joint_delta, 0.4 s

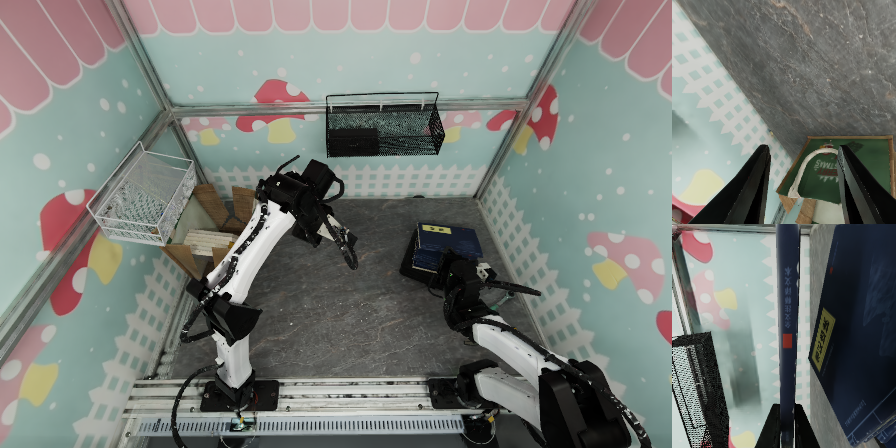R joints 14 61 21 26 25 97, 344 -293 183, 95 -20 -23, -23 5 -97, 9. L joints -34 108 128 -87 -2 86, 341 89 291, 34 -16 -93, -82 44 -38, 46. Camera -129 47 890, 64 0 -77, -1 -100 0

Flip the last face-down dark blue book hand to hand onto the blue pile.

R485534452585484493491 L500500500502500500501
